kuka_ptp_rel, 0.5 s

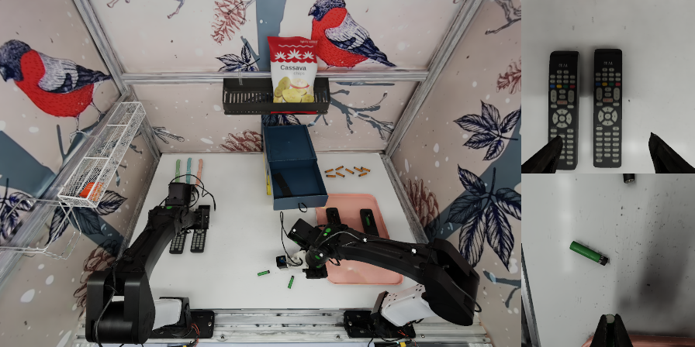R joints 53 84 52 -52 -2 -41, 150 -95 62, 1 11 -99, 100 6 1, 9. L joints -2 75 49 -37 0 -1, 309 297 109, 45 0 -89, 0 -100 0, 80. Camera -116 53 880, 64 1 -77, 0 -100 -1

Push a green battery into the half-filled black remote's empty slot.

R: PTP_REL {A1 -12.74, A2 -7.70, A3 -7.05, A4 1.92, A5 -0.60, A6 1.85}
R: GRIP(0.0)
L: GRIP(79.6)
